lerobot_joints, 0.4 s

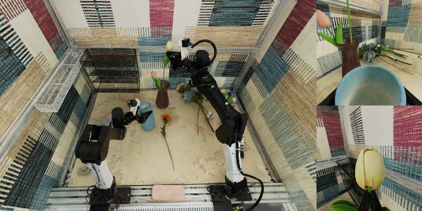R joints 22 128 137 2 -29 9, 571 -1 454, 64 76 15, 77 -63 -8, 5. L joints -7 104 42 63 48 -1, 423 126 189, 57 -82 0, -82 -57 2, 77. Camera -115 65 884, 62 -1 -78, -2 -100 0
{"right_j1.pos": 21.5, "right_j2.pos": 128.1, "right_j3.pos": 136.5, "right_j4.pos": 2.3, "right_j5.pos": -29.0, "right_j6.pos": 9.0, "right_grip.pos": 5, "left_j1.pos": -7.1, "left_j2.pos": 104.0, "left_j3.pos": 42.4, "left_j4.pos": 62.8, "left_j5.pos": 48.4, "left_j6.pos": -0.6, "left_grip.pos": 83}

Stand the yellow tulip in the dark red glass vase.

{"right_j1.pos": 22.3, "right_j2.pos": 129.7, "right_j3.pos": 120.7, "right_j4.pos": 15.2, "right_j5.pos": -27.0, "right_j6.pos": 6.0, "right_grip.pos": 0, "left_j1.pos": -7.1, "left_j2.pos": 104.0, "left_j3.pos": 42.4, "left_j4.pos": 62.8, "left_j5.pos": 48.4, "left_j6.pos": -0.6, "left_grip.pos": 38}
